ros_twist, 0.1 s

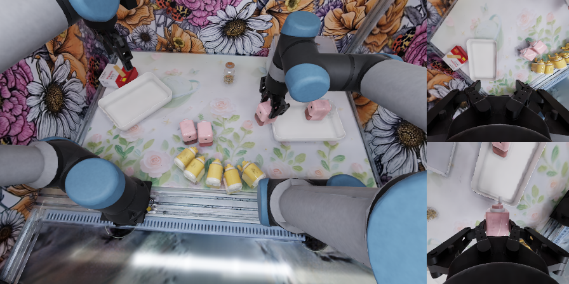R 313 -153 144, -1 0 -100, -91 -42 1, 51. L 330 304 304, -1 3 -100, -66 -75 -1, 85. Camera -120 10 689, 47 3 -88, 7 -100 0

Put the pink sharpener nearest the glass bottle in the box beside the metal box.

right_twist: {linear: {x: 0.002, y: 0.033, z: -0.024}, angular: {x: 0.00, y: 0.01, z: 0.10}}
right_gripper: {position: 0.011}
left_twist: {linear: {x: 0.000, y: 0.000, z: 0.000}, angular: {x: 0.00, y: 0.00, z: 0.00}}
left_gripper: {position: 0.085}
